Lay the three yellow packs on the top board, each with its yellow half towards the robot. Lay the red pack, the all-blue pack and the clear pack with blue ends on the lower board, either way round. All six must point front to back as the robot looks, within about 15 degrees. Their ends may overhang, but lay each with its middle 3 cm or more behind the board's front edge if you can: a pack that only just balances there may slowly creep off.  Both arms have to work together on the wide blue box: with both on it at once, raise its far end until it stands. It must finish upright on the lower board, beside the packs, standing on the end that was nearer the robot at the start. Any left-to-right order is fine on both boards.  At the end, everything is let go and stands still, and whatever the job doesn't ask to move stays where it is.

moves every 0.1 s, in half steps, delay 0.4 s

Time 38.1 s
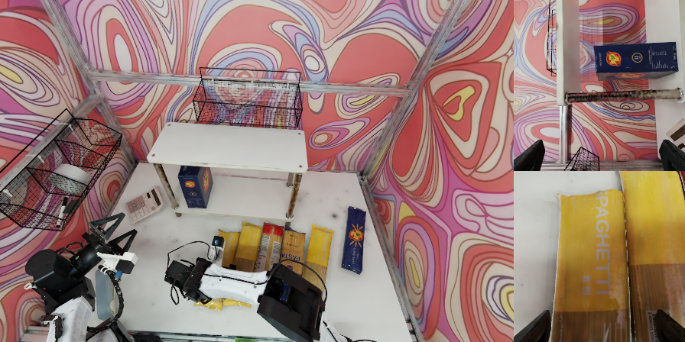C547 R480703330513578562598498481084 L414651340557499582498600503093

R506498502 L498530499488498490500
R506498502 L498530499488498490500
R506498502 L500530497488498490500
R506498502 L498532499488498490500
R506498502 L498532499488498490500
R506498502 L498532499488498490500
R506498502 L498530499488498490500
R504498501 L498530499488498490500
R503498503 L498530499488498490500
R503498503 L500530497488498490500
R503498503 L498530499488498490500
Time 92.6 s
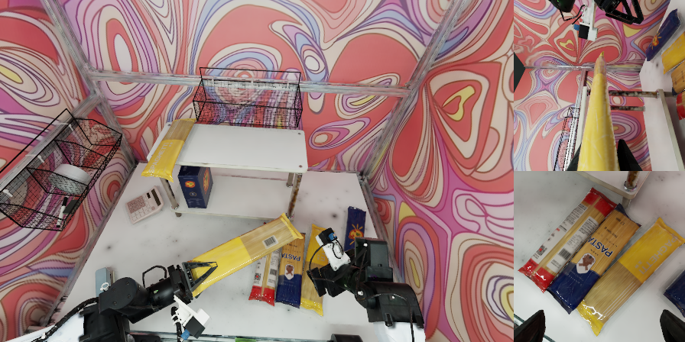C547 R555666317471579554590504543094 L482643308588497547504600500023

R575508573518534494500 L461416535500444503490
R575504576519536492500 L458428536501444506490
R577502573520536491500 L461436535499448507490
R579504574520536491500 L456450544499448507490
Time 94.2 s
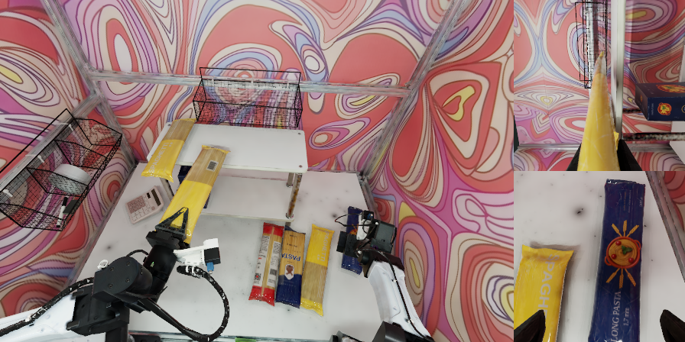C547 R595690346514578561597502475094 L464618330523498597498600503023

R535502536519510487500 L514490581499502492490
R529494534519508487500 L520490580499506492490
R524486527516506490500 L521502576498506493490
R522480523515506491500 L520512570497504495490
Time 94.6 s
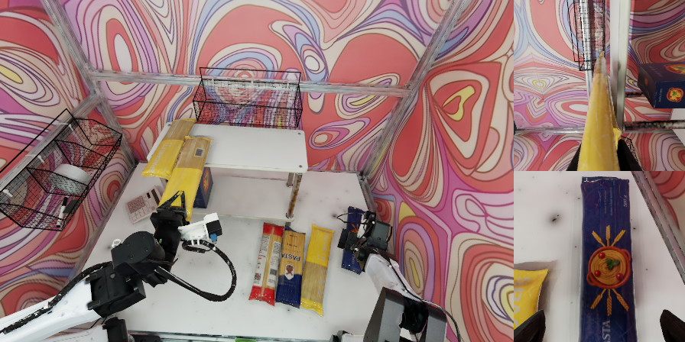C547 R600698351521577560594502466094 L459618343508500600496600501023

R521476522513506490500 L517504549499502494490
R521476519513504490500 L517516542496502499490
R519478518512504492500 L515528538492502504490
R517480517510504490500 L513536538491502505490
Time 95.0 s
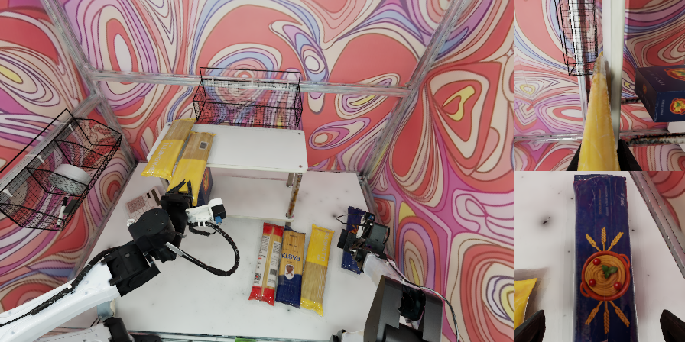C547 R602701353523576561593501464094 L460621355508503600496600497023

R516480515509504492500 L511538540489500507490
R516480515509504492500 L511538540488500508490
R516482515509504492500 L511540537486498511490
R516482515509504492500 L509542536486498511490
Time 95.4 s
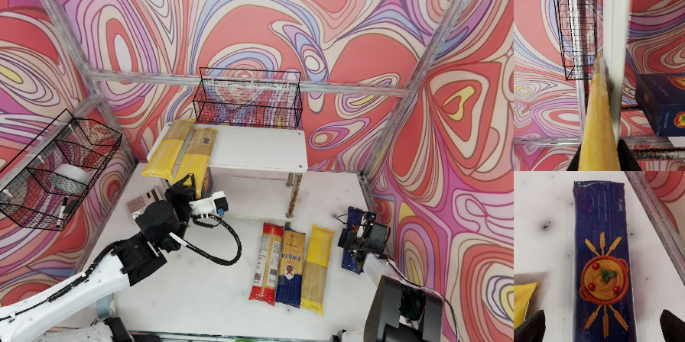C547 R602701354523575562593501463094 L461623361510502600499600498023

R516482515509504492500 L508546532484498513490
R516480515509504492500 L506546528486498514490
R516480515509504492500 L506548528486498514490
R514482514509504492500 L506548531483496515490
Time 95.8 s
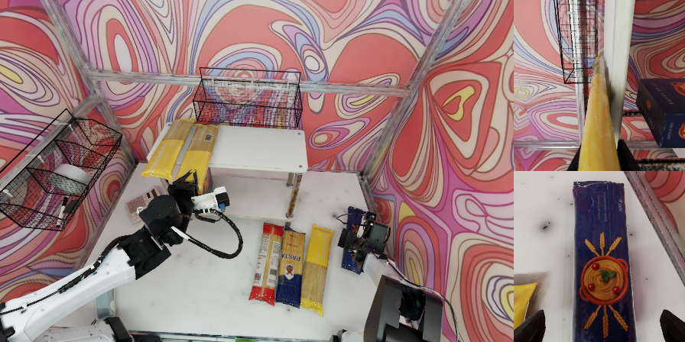C547 R602701354523575562593501463094 L462623365511501599501600499023

R513484513508504493500 L506548531483496515490
R513484513508504493500 L504548527483496515490
R511486512507502495500 L504548521483496515490
R511486512507502495500 L503550518483496515490
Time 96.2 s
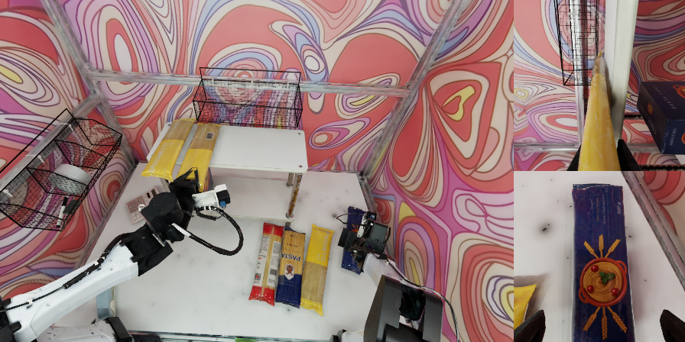C547 R603700354524574563593501463094 L462623367511500599502600499023

R511486512507502495500 L503550518483496515490
R511486512507502495500 L502550517482496516490
R511486512507502495500 L502550517482496516490
R511486512507502495500 L503550518483496515490
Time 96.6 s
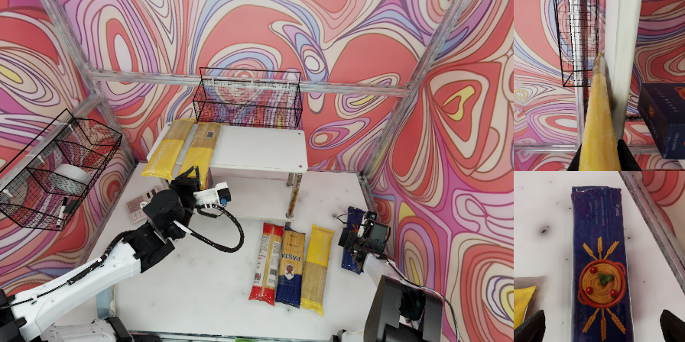C547 R603700354525574563593501463094 L463623368511500599502600499023

R510488510507502495500 L502550517483496515490
R509490508504502495500 L502550517483496515490
R506492505 L502550517482496516490
R505494504 L502550517482496516490
R505494504 L502550517483496515490
R503494505 L502550517483496515490
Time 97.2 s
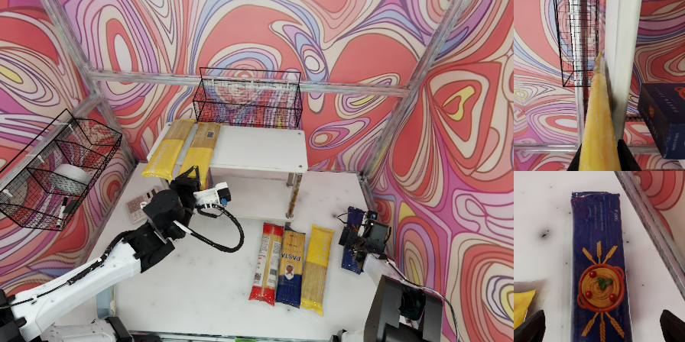C547 R604699355526572564593500462094 L463623368511500599502600499023

R503494503 L502550517482496516490
R502494504 L502550517483496515490
R502494504 L503550518482496516490
R502494504 L503550518482496516490
R502494504 L503550518482496516490
R502494504 L502550517483496515490
R502494504 L502550517483496515490
R502494504 L501550514485496516490
R502494504 L501550511485498516490
R502494504 L501550511485498516490
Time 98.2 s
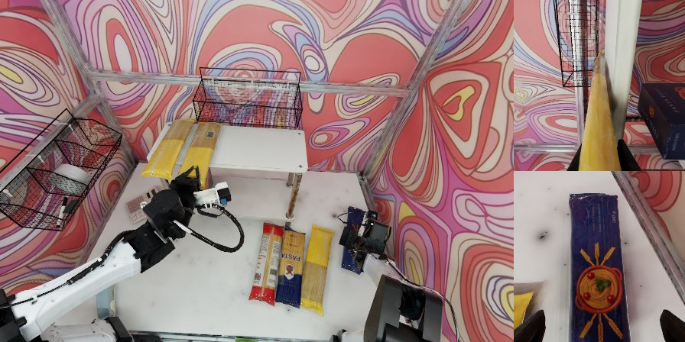C547 R604699355527572564592500462094 L463623368511500599502600499023

R501494506 L501550511483498515490
R502494504 L501550511483496515490
R506506518503496500500 L501550511482496516540
R509518530503492500500 L501550511482496516540
R511538540504490501500 L502558510481496518540
R512550543504488501500 L501570508478498518534
R506550533506490499500 L501568493479498516528
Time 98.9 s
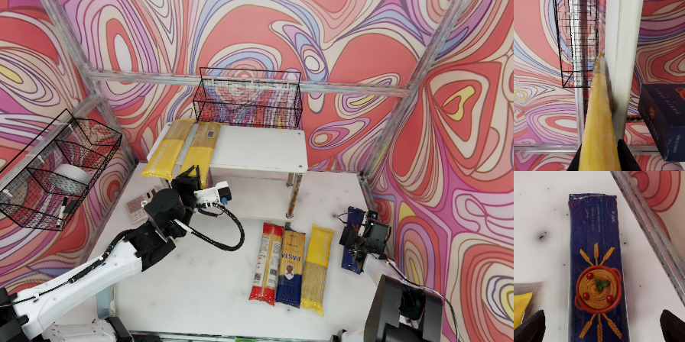C547 R604699355527572564592500462094 L463623369511500599502600500027

R504546527507492498500 L499566476481498518512
R498536512504494501500 L496560448483498515500
R491538495497494503500 L489558424486498514500
R487542481491494505500 L487556417487496513500
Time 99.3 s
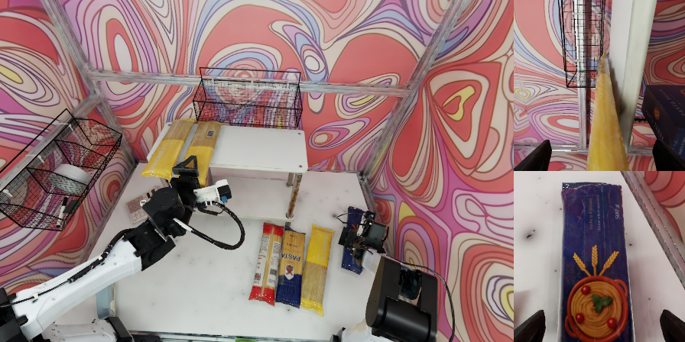C547 R606708359525573563593500463094 L463621369511499599503600501087

R484546472487496507500 L484558425486492514500
R481550466484496507500 L485564439485490516500
R479550462482496509500 L487570453484490520500
R479552460481496511500 L488574464482490522500
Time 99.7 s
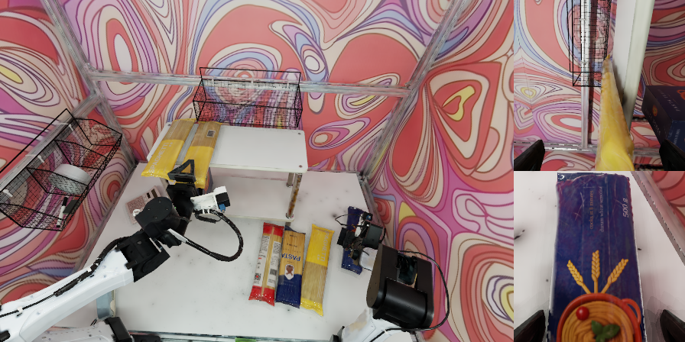C547 R607712362525572565593500464094 L463619360514496599506600503093

R478556457480496509500 L489574473483490525500
R477556456478496511500 L492574478481492526500
R477556456478496511500 L495574483481492526500
R477556456478496511500 L497576485481492526500
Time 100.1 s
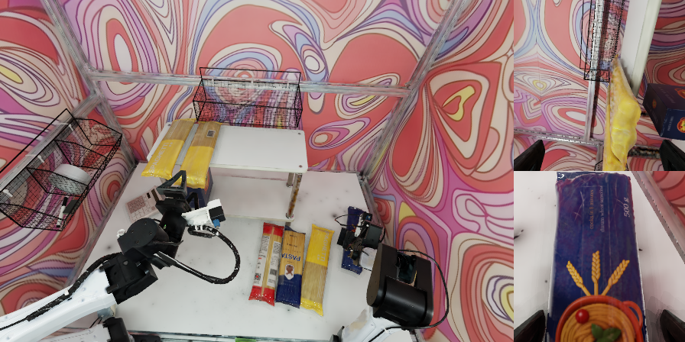C547 R607713362525572565593500464094 L462616349515492599511599507093

R477556456478496511500 L500578487482494529500
R477556456478496511500 L500578487482494529500
R477556456478496511500 L499574489483494527500
R477556456478496511500 L501574493483494527500
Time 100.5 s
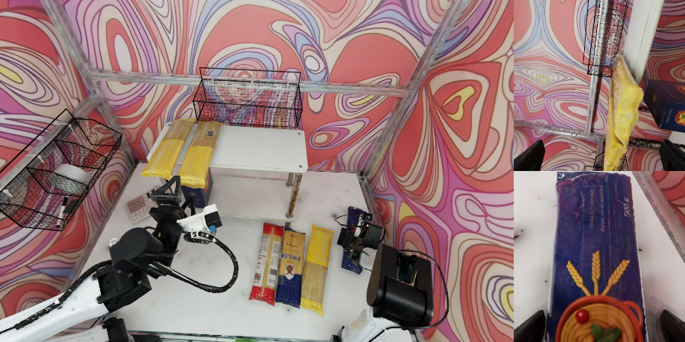C547 R607713362525572565593500464094 L460615344513491599514599508093

R477556456478496511500 L501576498482494529500
R477556456478496511500 L503576503480494531500
R477556456478496511500 L505576504482494532500
R477556456478496511500 L506576502482496532500
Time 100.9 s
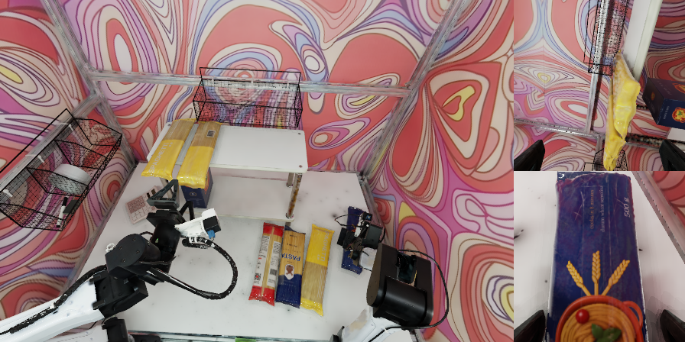C547 R607713362525572565593500464094 L459615342513490599515599508093

R477556456478496511500 L507576503482496532500
R477556456480496512500 L506576505482496529500
R477556456478496511500 L506576505482496529500
R477556456480496512500 L507576503482496529500
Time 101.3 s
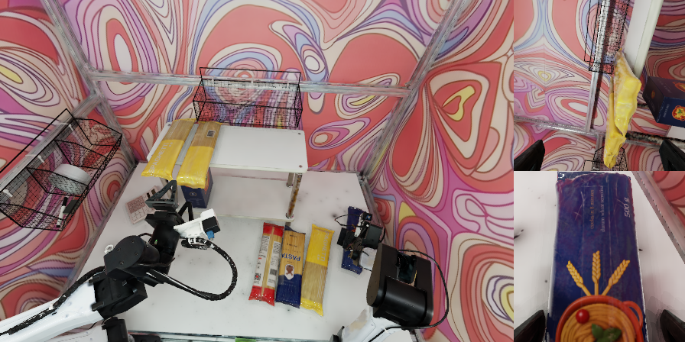C547 R607713362525572565594500465094 L459615341512490599515599508093

R477556456478496511500 L506576505482496529500
R476556457478496511500 L506576505482496529500
R476556457478496511500 L507576503482496529500
R476556457478496511500 L506576505482496529500
R476556457478496511500 L507576503482496529500
R476556457478496511500 L507576503482496529500
R477556456478496511500 L506576505482496529500
R477556456478496511500 L506576505482496529500
R476556457478496511500 L506576505482496529500
R476556457478496511500 L506576505482496529500
R476556457478496511500 L506576505482496529500
R476556457478496511500 L506576505482496529500
R477556456478496511500 L507570503482498529500
R476556457478496511500 L507556503484498526500
R476556457478496511500 L507542503488500521500
R476556457478496511500 L506536502491500518500
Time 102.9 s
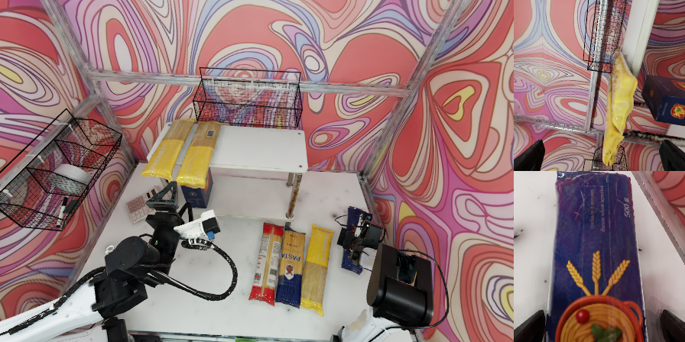C547 R607713362525572565594500465094 L459616341511491599514599508093

R476556457478496511500 L506534502492500517500
R476556457478496511500 L506534502492500517500
R476556457478496511500 L506530502492500517500
R477556456478496511460 L506528502491500514500
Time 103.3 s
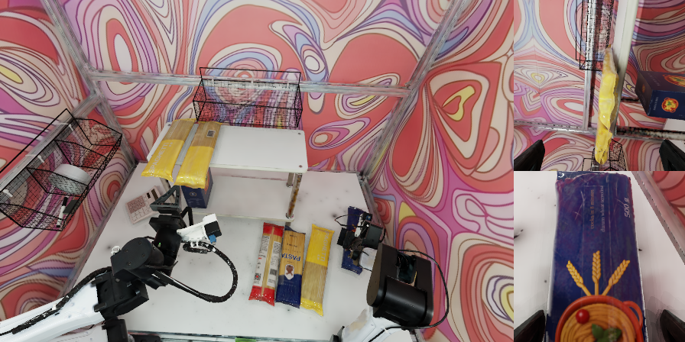C547 R607713362525572565594500465094 L459620341511495599509600504093

R476556457478496511460 L506528502491500514500
R474558456479496514460 L506528502491500514500
R478562451477500512460 L506528502491500514500
R478562451476500511460 L506528502491500514500
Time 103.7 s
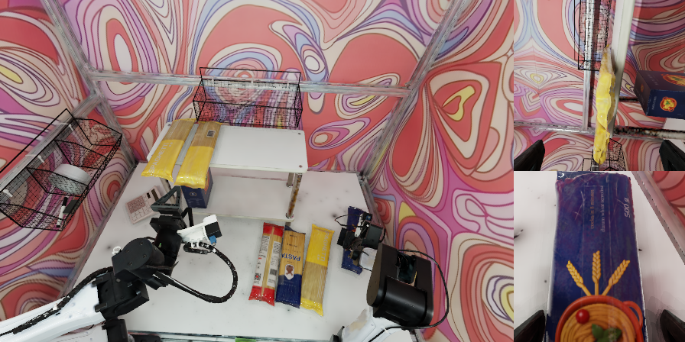C547 R607713362525571565594500465085 L459621341511495599508600504093

R479562450476500511460 L505526504491500514500
R479562450476500511460 L503520503494500511500
R479562450476500511490 L502512501497500507500
R479562450476500511490 L502506501
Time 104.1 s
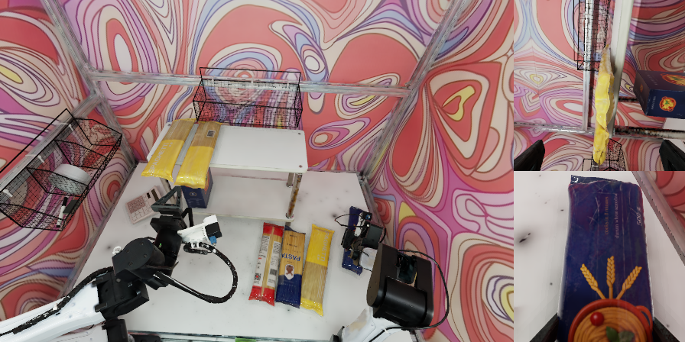C547 R607712363524571567594500467062 L459622341511496599507600503093

R479562450476500511490 L502504501
R479562450476500511490 L502504501
R479562450476500511490
R479562450476500511490
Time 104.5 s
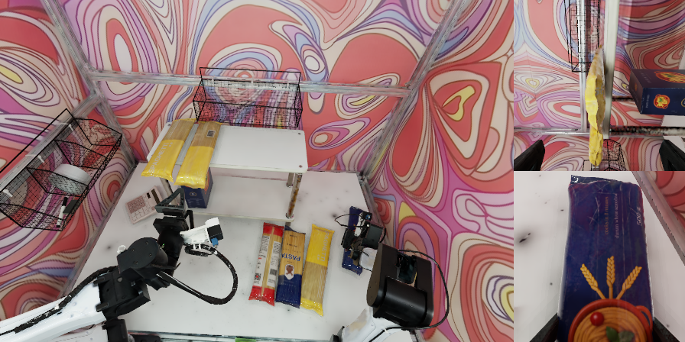C547 R607712363524571567594500467062 L460624341511499599503600501093

R479562450476500511490
R479562450476500511490
R479562450476500511490
R479562450476500511490
R479562450476500511490
R479562450476500511490
R481550456480500509490 L487506500500504500500
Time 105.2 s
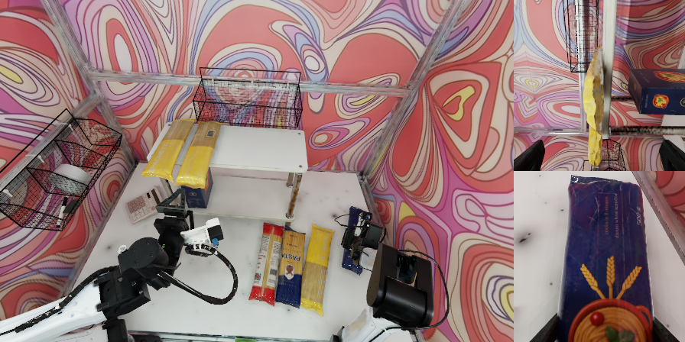C547 R607712363524571567594500467062 L460625341511499599502600500093

R482538462482500509490 L477514500500506500500
R485510475492498507490 L456530498500514500500
R489482486500498503490 L438538497500520497500
R491468492503498503490 L445534494500522497500
R488442496510496500490 L455536492500530497500
R487416503518494497490 L462542493500536497500
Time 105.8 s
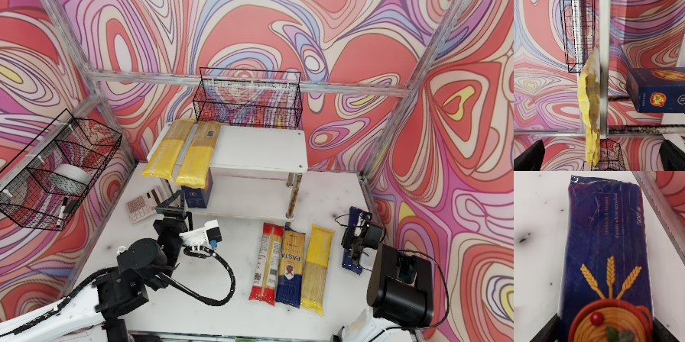C547 R607712363524571567594500467062 L458627342512500599500600500093

R488400511525494495490 L462550493497536497500
R477384510528490494490 L465548489497538497500
R466378501526486493490 L474546487497544497500
R456384490522484495490 L476544485498544496500
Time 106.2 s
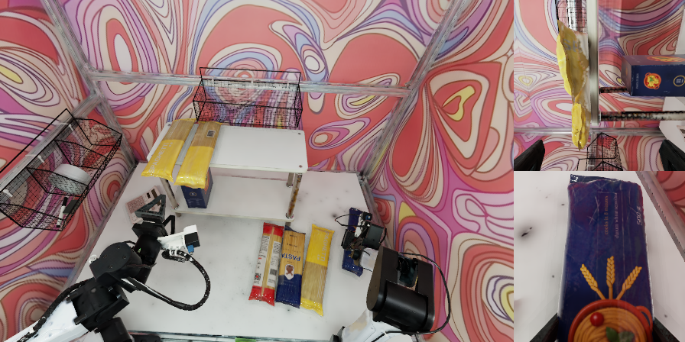C547 R606711361523573565594500467062 L445632342517500599500600500093

R445392482519480495490 L483546483498548496500
R440402475515478497490 L488542480498552496500
R438410468513478497490 L486534479502552494500
R435418463513476497490 L488522477507552495500
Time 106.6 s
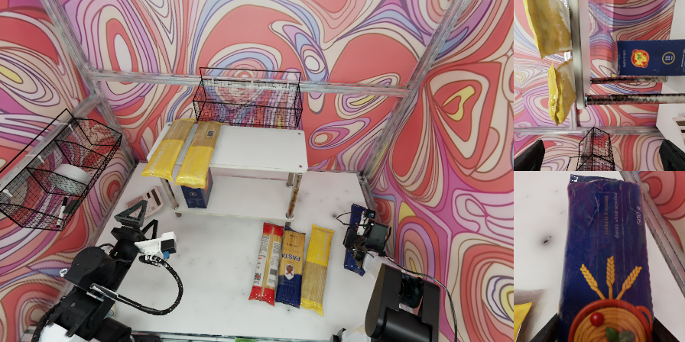C547 R604700359523569568595501468062 L430640342523501597499600500093

R430426459513476497490 L489522478510554498500
R430436459511476499490 L490516477510550500500
R427450456511474499490 L499506479513544503500
R424458454511474499490 L510496478515538504500
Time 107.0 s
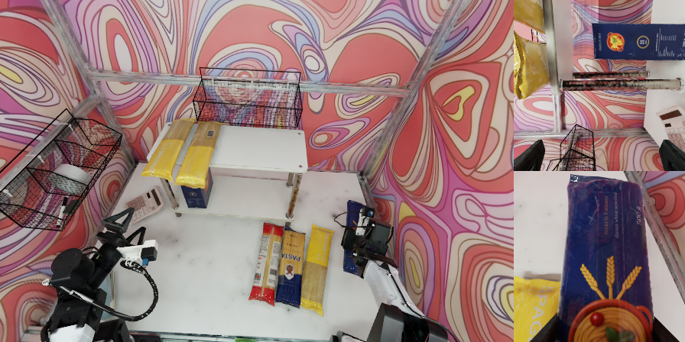C547 R596688353518568572597501475062 L419650343532505594501600494093

R421464451511474499490 L511494480513532506500
R420464453511474499490 L511494483509522505500
R423464456513476500490 L509494486507514503500
R427466456513480500490 L512494489503510503500
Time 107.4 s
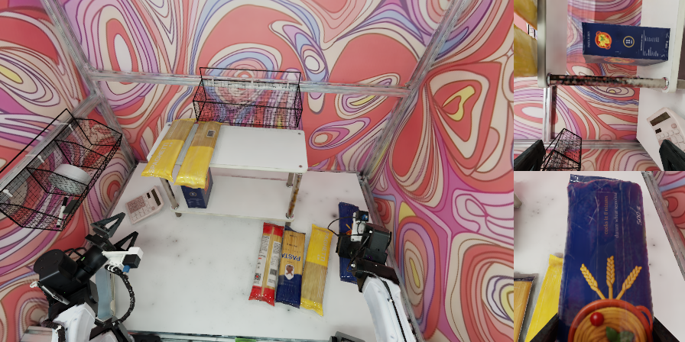C547 R586682345511568573599501484062 L412656342546504589504600493093

R424470467512486502490 L509496492503506503500
R420474479511494506490 L505500494
R422476491509500508490 L504500495
R427478505511508509490 L503502497
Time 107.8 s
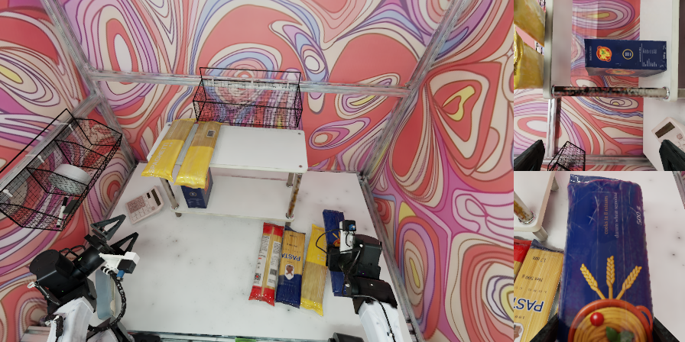C547 R572680336501568574600501498062 L413656341555502584502600497093

R434476518512518507490 L503502497
R430472529514522509490 L503502497
R457458534520524511490 L503502497
R454440545526526513490 L503502497
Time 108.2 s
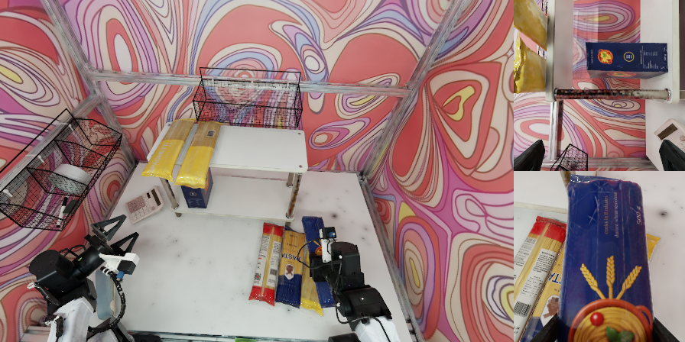C547 R556680330491569571599502510062 L414655341556501583501600498093

R444426553531526515490 L503502497
R420428554530522514490
R407434551529520515490
R413438550527522517490
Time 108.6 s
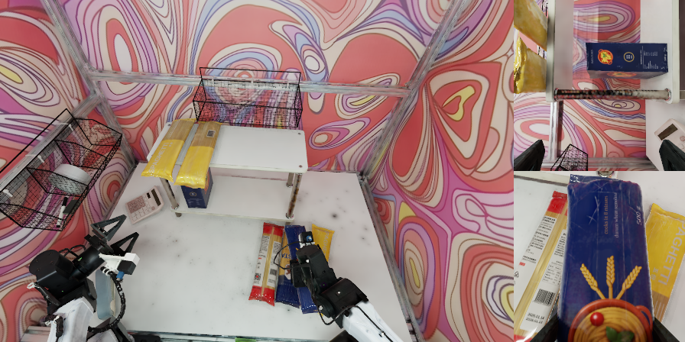C547 R545687327493576565599500510062 L414655341556501583501600498093

R416440550526524516490
R417440549526524516490
R414442546526522513490
R416444543526520513490
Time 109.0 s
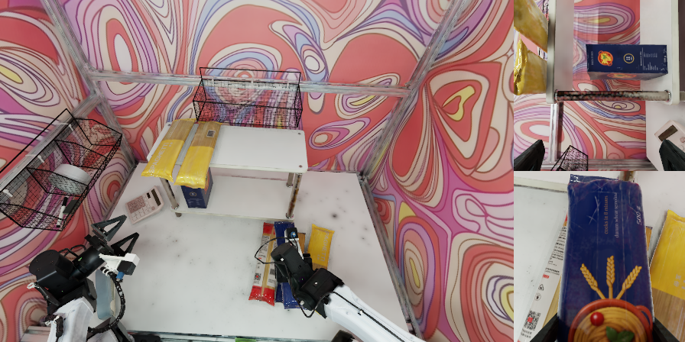C547 R533686330496575565600499507062 L414655340557501582501600498093

R418446541524520512490
R420448541521520509490
R423448538519520508490
R423452538521518506490
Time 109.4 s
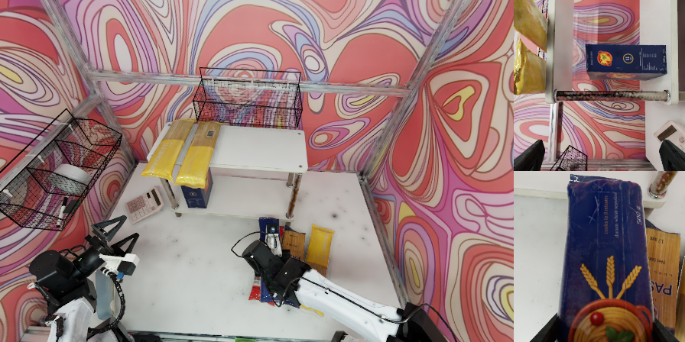C547 R518685333498575567600500503062 L414655340557501582502600498093

R429454537520516504490
R433456538519516502490
R437456549519514502490
R441456557519514502490
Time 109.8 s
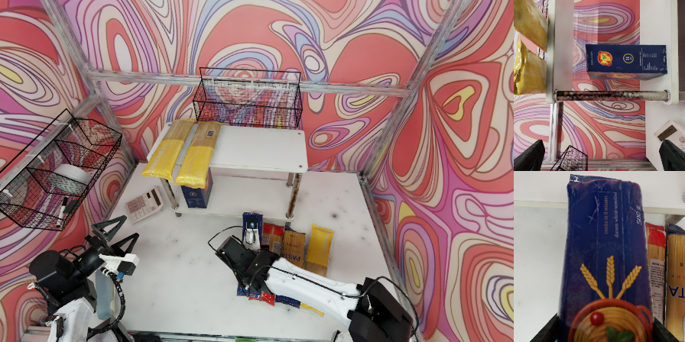C547 R503684337498574568600503499062 L414655340556501583501600498093

R444456563519512502490
R447456568518512499490
R451456573518510499490
R454456576518510499490
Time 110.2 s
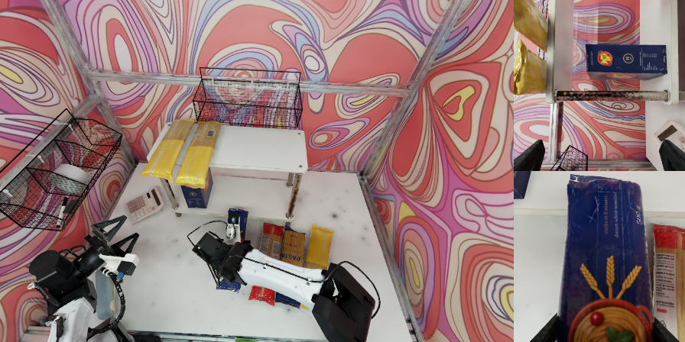C547 R489685342499573568600504497062 L414655340556501583501600498093

R472456588518510499490
R488456598517508498490
R497454596517506498490
R506452597515504497490
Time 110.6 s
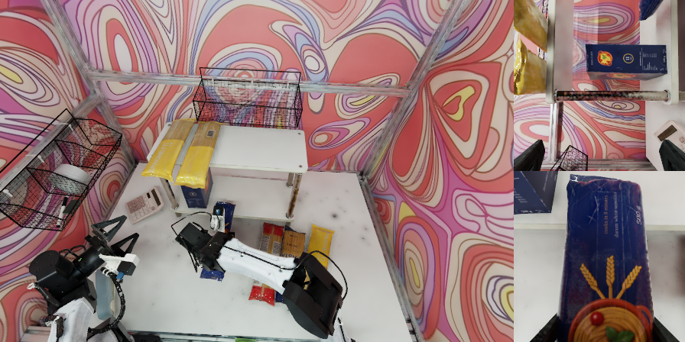C547 R477686350499573569600506496062 L414655340556501583501600498093

R507452596514502499490
R504452596513500500490
R505456599514498501490
R506460600514498501490
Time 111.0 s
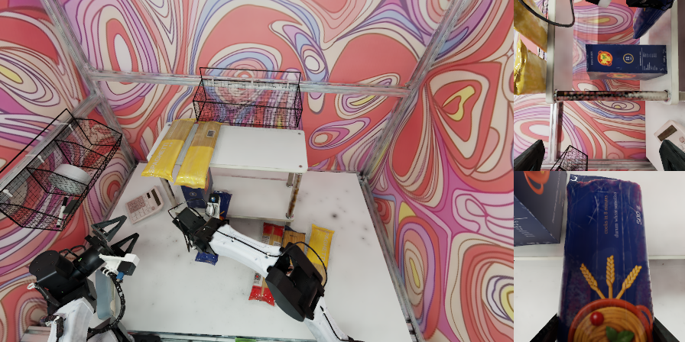C547 R473687363501571570600506493062 L414655340556501583501600498093

R505460592513498503490
R500464592513498503490
R500468590513498503490
R497466570513498503490
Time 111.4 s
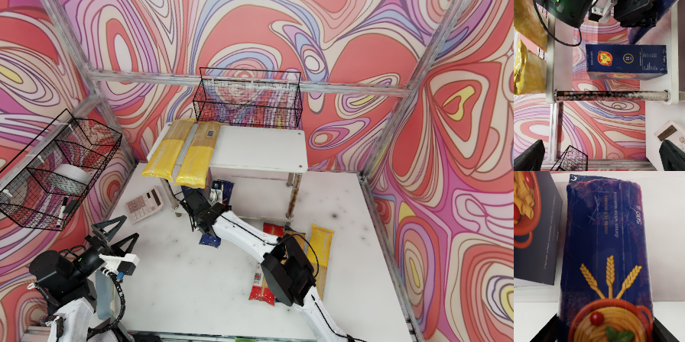C547 R474688377502571571600505492062 L414655340556501583501600498093

R503480551507498501490
R504486534504496498490
R500480526507496501490
R499478517507498501490
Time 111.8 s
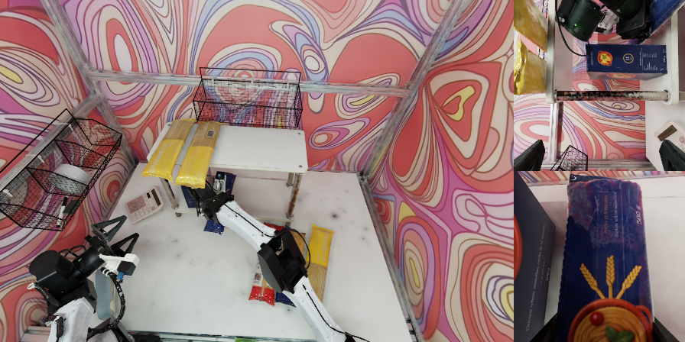C547 R475691391502570571600505492062 L414655340556501583501600498093

R500484513504498501490
R501490511
R502496510503498500490
R502502510
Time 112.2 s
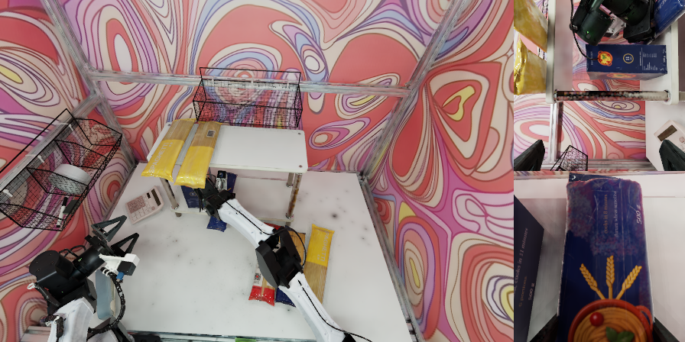C547 R476696395503572570600502493062 L414655340556501583501600498093

R504506508501498498490
R503510505500498497490
R505516504
R505522504497498497490
R505522504
R505522504
R505520504
R505520504
R505520504
R505520504
R505520504
R505520504
R505520504
R505520504
R505520504
R505520504
R506518502497498497516
R506514502498500496516
R505506497498500496515
R507500488498500493500
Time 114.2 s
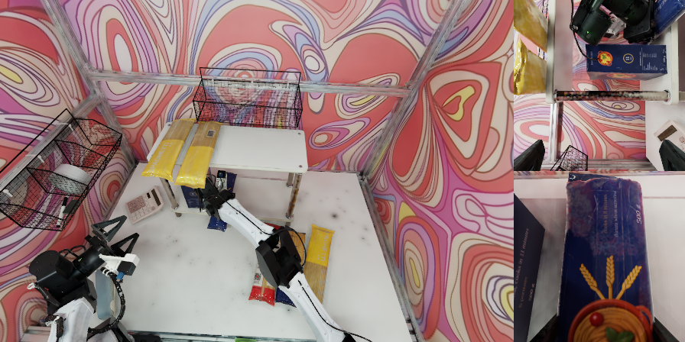C547 R476696395503572570600502494062 L414655340556501583501600498093

R505482465496500492500
R504462444496500492500
R506450420496500492500
R501436400498500493500
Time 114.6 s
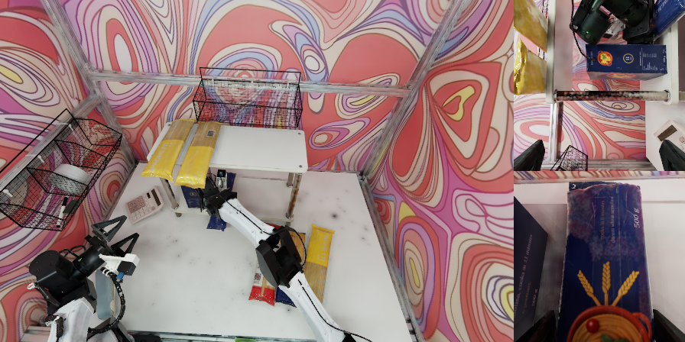C547 R475696396501571571600504495077 L414655340556501583501600498093

R496428399
R498422401504504501500
R506428404506508502500
R513438405506510502500
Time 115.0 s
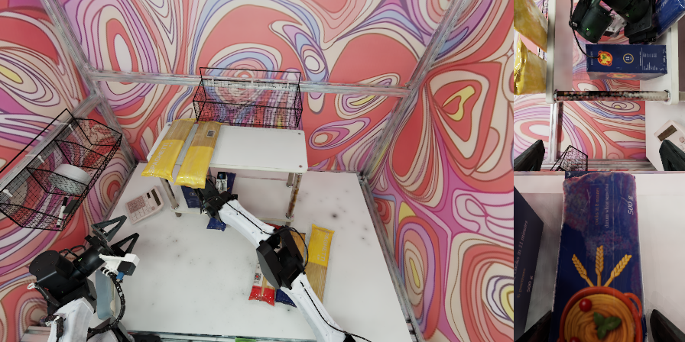C547 R476696391503572569600500496077 L414655340556501583501600498093

R510442405507508501500
R510446402507508501500
R508446404507508501500
R521450404507510501500
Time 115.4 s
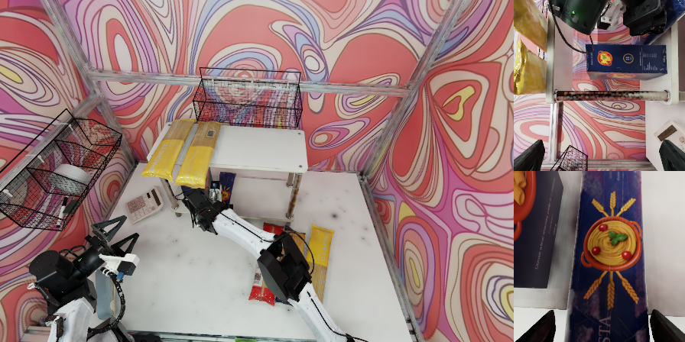C547 R473692376502574568600500498077 L414655340556501583501600498093

R537454404507510501500
R543460422506510499500
R563466441504512501500
R579472456504514501500
